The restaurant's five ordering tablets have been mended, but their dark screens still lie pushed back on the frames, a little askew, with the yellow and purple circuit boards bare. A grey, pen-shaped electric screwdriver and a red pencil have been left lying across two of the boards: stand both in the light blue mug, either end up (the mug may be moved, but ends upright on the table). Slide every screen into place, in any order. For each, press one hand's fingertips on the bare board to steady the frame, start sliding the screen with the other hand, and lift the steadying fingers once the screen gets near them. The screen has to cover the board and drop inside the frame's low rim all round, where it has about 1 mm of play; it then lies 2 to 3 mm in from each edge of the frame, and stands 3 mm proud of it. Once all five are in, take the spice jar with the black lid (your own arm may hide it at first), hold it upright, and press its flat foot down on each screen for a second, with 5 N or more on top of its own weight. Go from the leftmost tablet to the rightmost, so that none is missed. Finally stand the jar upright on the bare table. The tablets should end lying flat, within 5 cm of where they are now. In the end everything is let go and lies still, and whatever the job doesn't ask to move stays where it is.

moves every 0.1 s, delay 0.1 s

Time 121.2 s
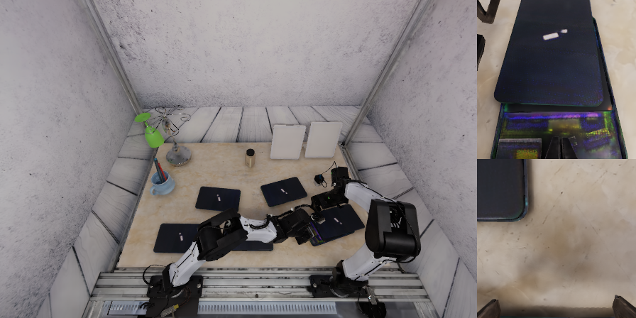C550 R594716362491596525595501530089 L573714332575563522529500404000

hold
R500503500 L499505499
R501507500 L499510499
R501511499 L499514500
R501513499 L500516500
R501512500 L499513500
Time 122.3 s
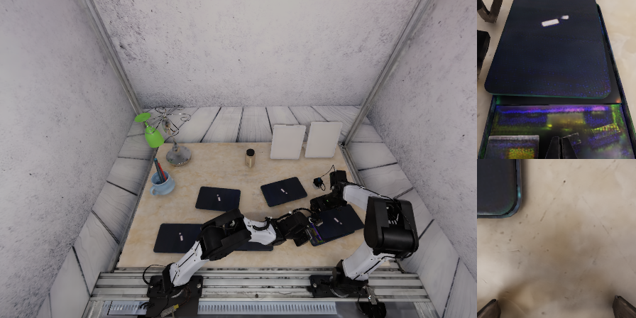C550 R594721361491596525595501530089 L572720332575562523529500404000

L495511498498500504500
L495511498498500504500
L495511498498500504500
L495511497498500504500
L495511498498500504500
L495511498498500504500
R501501496 L495511498498500504500
R502500493 L495511497498500504500
R503500491 L495510498498500504500
R504497491 L495510498499500504500
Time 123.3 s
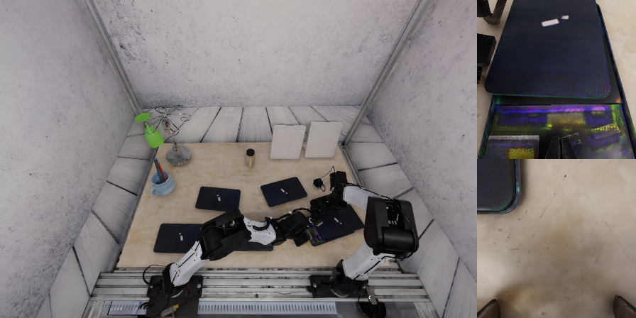C550 R594722360491596525595501531089 L572720332575562523529500404000

R504497491 L496509498499500503500
R503497489 L496509498499500503500
R503496489 L496509499499500503500
R503496488 L496509499499500503500
R503496488 L496509499499500503500
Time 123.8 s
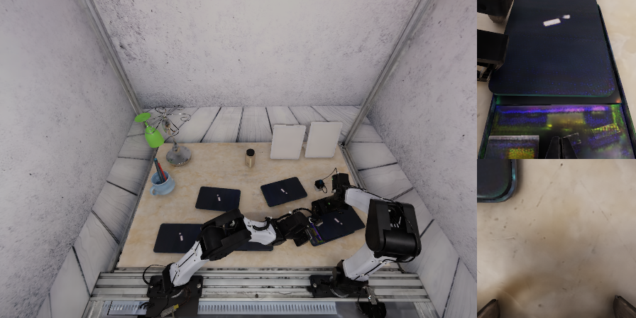C550 R595722359491596526595501530089 L572720332575562523529500404000

R502496490 L496508499499500503500
R501496493 L496509498499500503500
R501496494 L496509498499500503500
R500496494 L496509498
R500496495 L496509499
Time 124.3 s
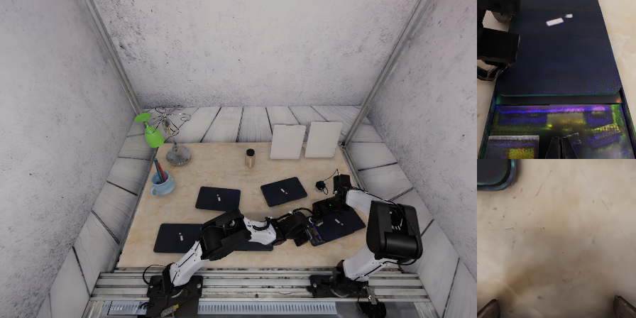C550 R596722357491596526595501531089 L572720332575563523529500404000

R500497495 L496509499
R501498496 L496509499
R501499498 L496509498
L496509498
L496509499
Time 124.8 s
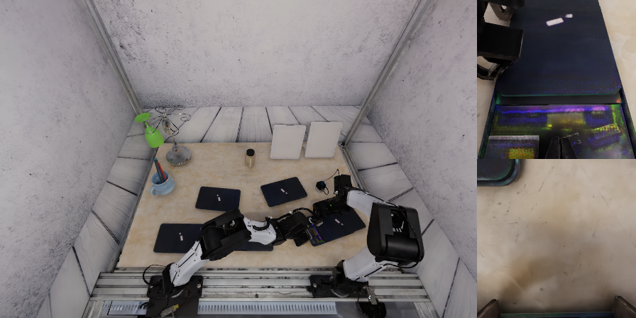C550 R596721356491596526595501531089 L572720332575563523529500404000

L496509499
L496508499
L496509499
R500498503 L496509499
R499496507501500499500 L496509499
R501493512502500499492 L496509498
R502490516502500500492 L496509498
R514484522502500499460 L496509499
R523480528503500499462 L496509499
R534482528502499496460 L496509499
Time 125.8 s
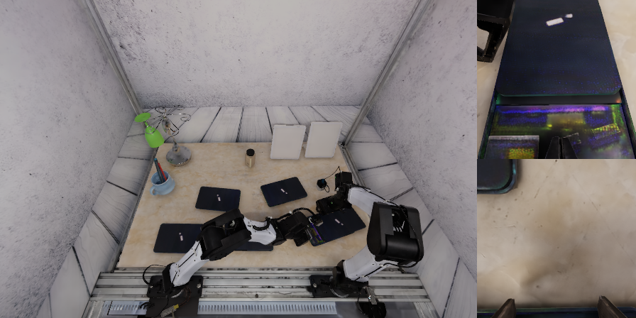C550 R598717358492596525595500530056 L572720332575563523529500404000

R538486524501498495460 L496509499
R537491520500497494464 L496509499
R540494516499497493485 L496509498
R542496513500497492500 L496509498
R544497512500497492500 L496509499
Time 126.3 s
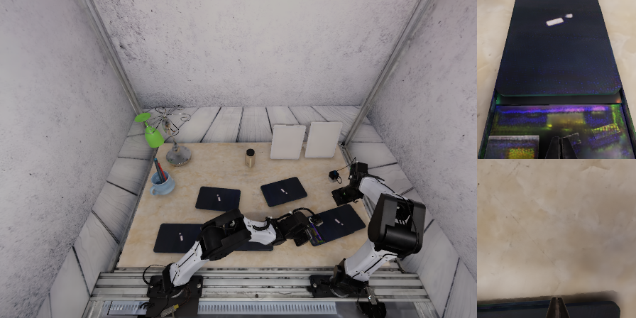C550 R613712365498597525596495529000 L572720332575563523529500404000

R545500508500497492500 L496509499
R546502505500497492500 L496509499
R545504502501497491500 L496508499
R541506495501496491500 L496509499
R539508490501496490500 L496509499
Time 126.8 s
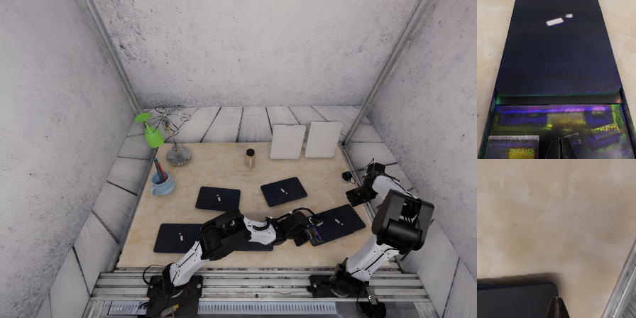C550 R630712362505597522595488529000 L572720332575563523529500404000

R534509488502496491500 L496508498
R525511482502497491500 L496508499
R519508480503497491500 L496509499
R512505489504497492500 L496509499
R510503500506497492500 L496509498
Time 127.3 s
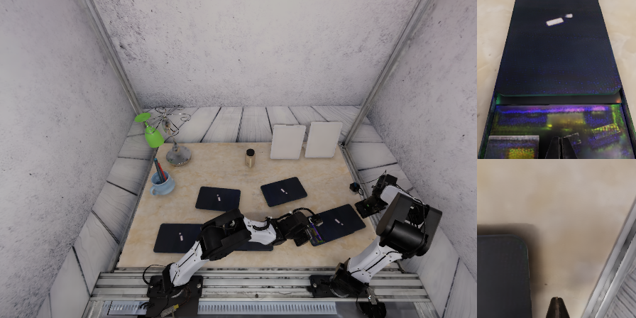C550 R638718352510598518594485531000 L572720332575563523529500404000

R507504510507498493500 L496509498
R503507511506498495500 L496509499
R504503512506499496500 L496509499
R506499514506499496500 L496509499
R506497513506500496500 L496509499
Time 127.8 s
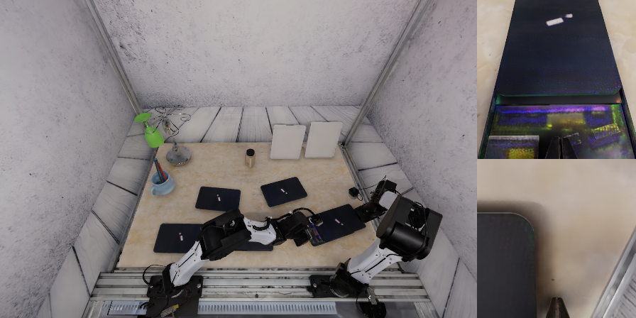C550 R638722348513597519593481533000 L572720332575563523529500404000

R504498511505499497500 L496509499
R504498510504499497500 L496509499
R504497510504500497500 L496509498
R503498509503500498500 L496509498
R502498506 L496509499
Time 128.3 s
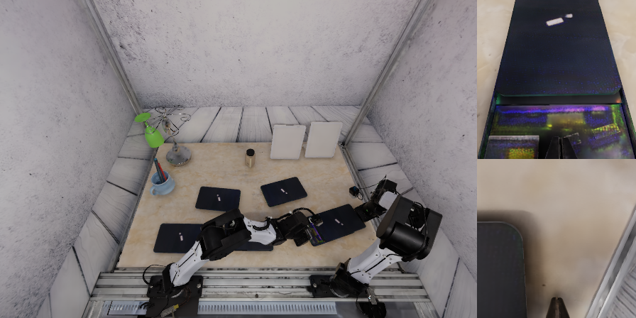C550 R640721350515596521592478532000 L572720332575563523529500404000

R500499504 L496509499
R500500503 L496509499
R495500501 L496509498
R491500498 L496509499
R488500496 L496509499
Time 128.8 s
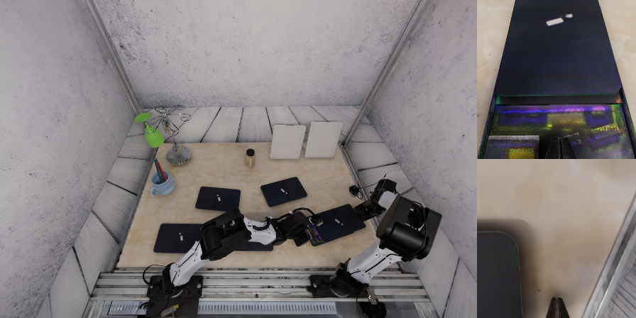C550 R640721351516596523592477533000 L572720332575563523529500404000

R487499494500501499500 L496508499
R486497493502501496500 L496509499
R485497493503502494500 L496509499
R488497495504502493500 L502494501501500499500
R492497497504502493500 L507480502502500494500
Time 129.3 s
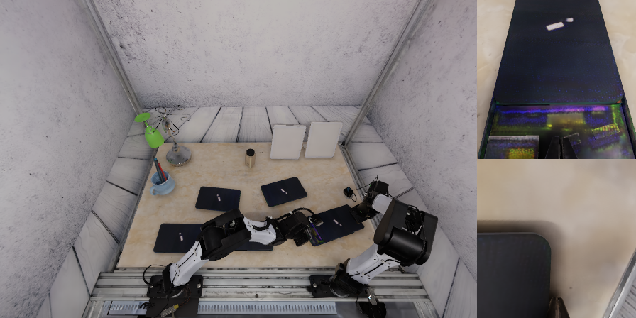C550 R633721349519595524590473534000 L572720332575563523529500404000

R495498498503502493500 L512466504504500490500
R497498498503503495500 L513464505504500490500
R496498498502502495500 L510450504504500489500
R495498497503502495500 L507436503505500487500
R494498497503502494500 L505425503506500486500
